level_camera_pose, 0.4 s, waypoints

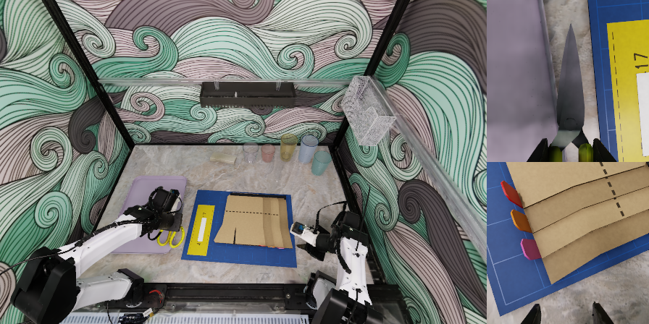R 211 799 295, -50 78 37, 42 -15 90, 41. L -274 814 379, 7 91 40, 99 -1 -15, 34. Camera 887, 0 76 65, 100 0 0
R553700324450578537542485590041 L431704345507591540599499485034

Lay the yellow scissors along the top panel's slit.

R553700324450578537542485590042 L469702331502587549600501493020
